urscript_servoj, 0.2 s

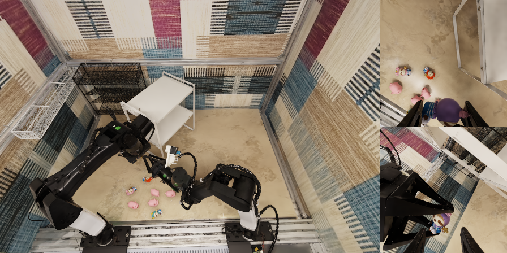R joints 64 109 43 77 14 53, 262 118 221, 65 74 17, 51 -25 -82, 44. L joints -37 89 92 -80 -15 -80, 279 157 231, 30 8 -95, 69 -70 17, 50. Camera -117 -60 898, 63 -1 -78, -3 -100 -1
servoj([1.1096, 1.9075, 0.7578, 1.3381, 0.2418, 0.9327]) # right
rq_move(134) # right
servoj([-0.6375, 1.5569, 1.6064, -1.3949, -0.2566, -1.4029]) # left
rq_move(119) # left

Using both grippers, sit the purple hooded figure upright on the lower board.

servoj([1.0969, 1.9689, 0.8125, 1.3884, 0.2097, 0.9242]) # right
rq_move(136) # right
rq_move(136) # left
